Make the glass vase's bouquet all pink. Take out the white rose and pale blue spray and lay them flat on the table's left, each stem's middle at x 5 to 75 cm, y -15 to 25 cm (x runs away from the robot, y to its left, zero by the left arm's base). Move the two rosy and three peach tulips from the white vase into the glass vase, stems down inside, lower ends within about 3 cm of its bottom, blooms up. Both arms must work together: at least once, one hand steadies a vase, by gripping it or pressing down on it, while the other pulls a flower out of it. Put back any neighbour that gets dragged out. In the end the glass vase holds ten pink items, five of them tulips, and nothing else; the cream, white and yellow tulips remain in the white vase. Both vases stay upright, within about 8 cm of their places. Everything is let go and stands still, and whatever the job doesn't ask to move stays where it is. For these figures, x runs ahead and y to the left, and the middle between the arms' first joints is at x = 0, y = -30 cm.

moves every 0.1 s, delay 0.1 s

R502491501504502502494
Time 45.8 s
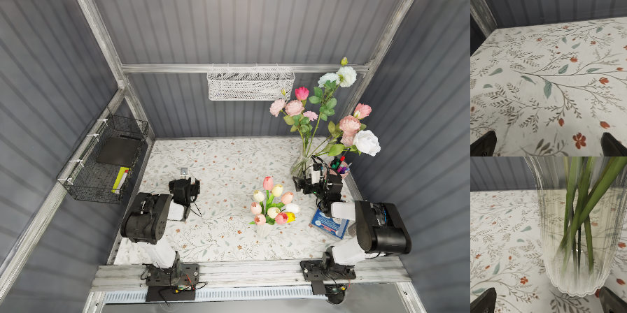C551 R583702380468540586595518527093 L438711381482542589598516512092

R505482502508504503494
R508469499514507505480
R510455497520509506482
R512447495524510507471
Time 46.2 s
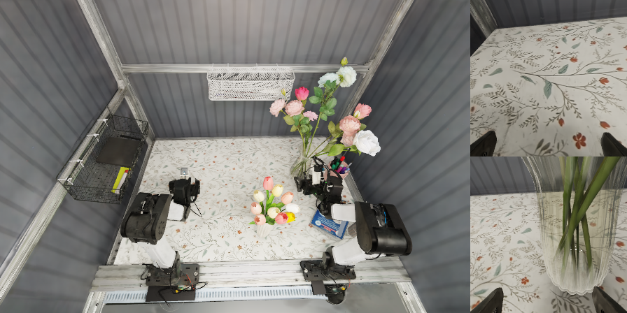C551 R583699378470534589595520524072 L438711381482542589598516512092

R514444494525510507480
R516442493526511507475
R517439491527512508484
R518431488531513509487
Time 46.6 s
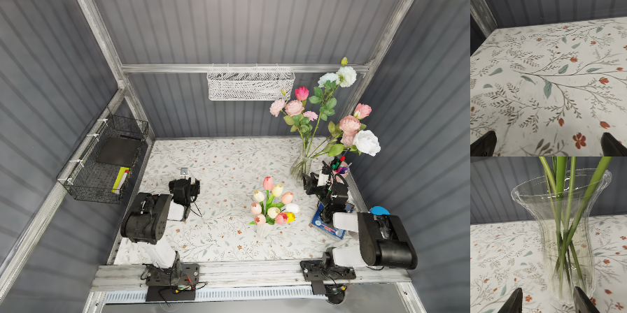C551 R586686376477514596596521520038 L438711381482542589598516512092

R519426484534514511495
R518433483531514511500
R517442484528513511500
R510454487522509507500
